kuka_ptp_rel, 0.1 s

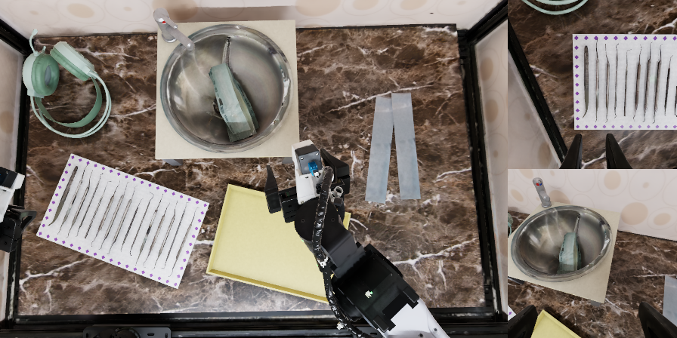R joints 41 85 71 -20 22 13, 373 -63 264, 82 23 -53, 28 -96 1, 94. L joints 39 96 79 -64 16 58, 292 482 151, 30 -12 -95, -34 -94 1, 20. Camera 282 2 885, 13 1 -99, -1 -100 -2

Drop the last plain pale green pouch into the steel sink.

R: PTP_REL {A1 0.07, A2 -0.54, A3 -0.30, A4 -0.24, A5 0.07, A6 0.06}
R: GRIP(93.6)
L: GRIP(20.5)
